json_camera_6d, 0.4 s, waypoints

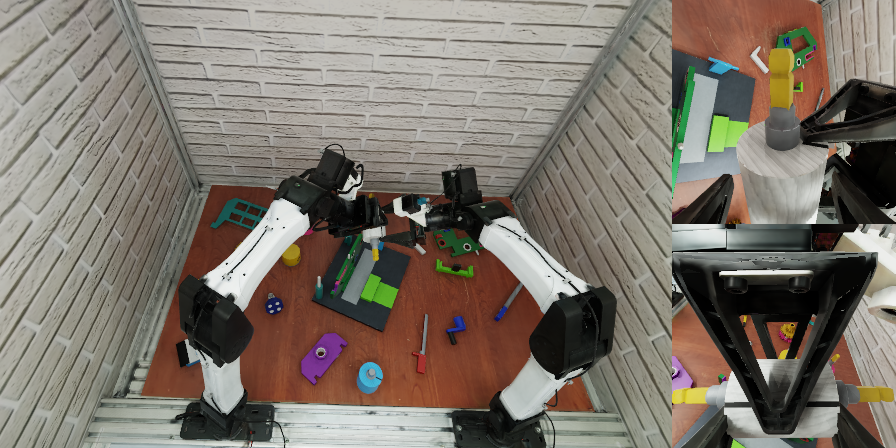R 110 2 778, -95 13 29, -2 -94 35, 66. L 78 3 775, 65 26 71, 76 -24 -61, 71. Camera 905, 4 -61 -79
{"right": {"position": [0.110, 0.002, 0.778], "rotation": [-0.316, -0.322, -0.892, -0.024, -0.938, 0.347], "gripper": 0.066}, "left": {"position": [0.078, 0.003, 0.775], "rotation": [-0.015, -0.937, 0.350, 0.757, -0.239, -0.608], "gripper": 0.071}}

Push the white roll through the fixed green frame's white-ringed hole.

{"right": {"position": [0.110, 0.002, 0.778], "rotation": [-0.316, -0.322, -0.892, -0.024, -0.938, 0.347], "gripper": 0.054}, "left": {"position": [0.087, 0.003, 0.786], "rotation": [-0.020, -0.938, 0.346, 0.756, -0.241, -0.608], "gripper": 0.071}}
